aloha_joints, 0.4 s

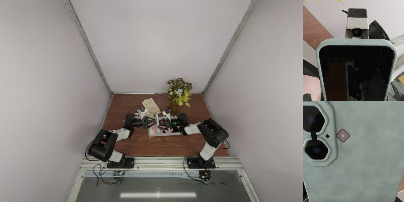R joints 29 101 34 67 -68 46, 233 12 178, -14 99 -1, 68 9 -73, 74. L joints -21 84 26 58 62 -46, 253 51 204, 13 -99 -1, -68 -10 73, 94. Camera -132 59 893, 65 1 -76, 0 -100 -1
[-0.366, 1.466, 0.450, 1.004, 1.087, -0.810, 1.00, 0.511, 1.755, 0.586, 1.164, -1.193, 0.809, 0.79]

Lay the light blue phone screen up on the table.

[-0.403, 1.489, 0.467, 1.020, 1.035, -0.813, 1.00, 0.511, 1.755, 0.586, 1.164, -1.193, 0.809, 0.59]
